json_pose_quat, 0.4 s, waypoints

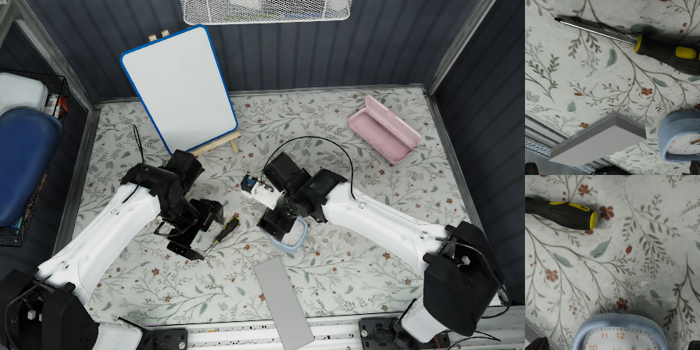R 279 -13 101, 15 35 -92, 86 -51 -5, 82. L 219 138 123, -20 -34 -92, 88 -48 -1, 88. Camera 19 10 836, 45 0 -89, -5 -100 -2
{"right": {"position": [0.279, -0.013, 0.101], "rotation": [0.120, -0.854, -0.481, -0.156], "gripper": 0.082}, "left": {"position": [0.219, 0.138, 0.123], "rotation": [0.097, 0.843, 0.500, -0.175], "gripper": 0.088}}

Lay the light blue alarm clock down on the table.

{"right": {"position": [0.283, -0.017, 0.098], "rotation": [0.007, -0.871, -0.490, -0.008], "gripper": 0.087}, "left": {"position": [0.218, 0.139, 0.126], "rotation": [0.097, 0.845, 0.496, -0.175], "gripper": 0.089}}
